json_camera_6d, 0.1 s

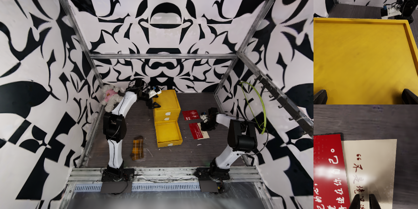R 381 204 972, -11 50 86, 99 -3 15, 10. L 8 -24 868, 82 24 52, 16 77 -61, 89. Camera 894, 2 -63 -78
{"right": {"position": [0.381, 0.204, 0.972], "rotation": [-0.095, -0.867, 0.489, 0.989, -0.026, 0.146], "gripper": 0.010}, "left": {"position": [0.008, -0.024, 0.868], "rotation": [0.554, -0.587, -0.590, 0.163, 0.772, -0.615], "gripper": 0.089}}

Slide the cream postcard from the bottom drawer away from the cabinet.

{"right": {"position": [0.382, 0.208, 0.973], "rotation": [-0.099, -0.864, 0.494, 0.991, -0.043, 0.123], "gripper": 0.011}, "left": {"position": [0.003, -0.014, 0.881], "rotation": [0.588, -0.590, -0.553, 0.172, 0.760, -0.627], "gripper": 0.090}}
